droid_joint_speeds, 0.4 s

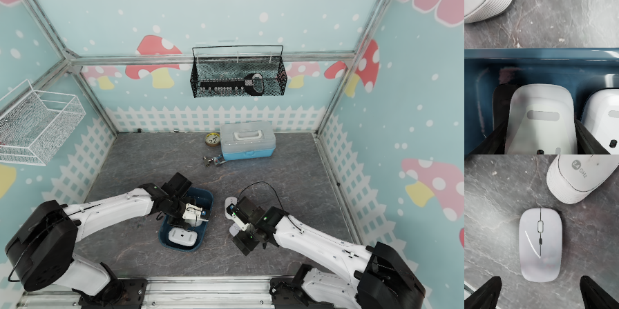R joints 47 71 39 -43 0 1, 163 -135 66, 18 17 -97, 71 -70 0, 83. L joints -38 94 53 -34 10 64, 239 83 48, 10 -29 -95, -97 20 -16, 62. Camera -53 -78 797, 63 0 -78, 0 -100 0

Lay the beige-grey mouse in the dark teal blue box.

[0.00, 0.00, 0.00, 0.00, 0.00, 0.00, 0.10, 0.00, 0.01, 0.01, -0.01, 0.00, -0.01, 0.77]
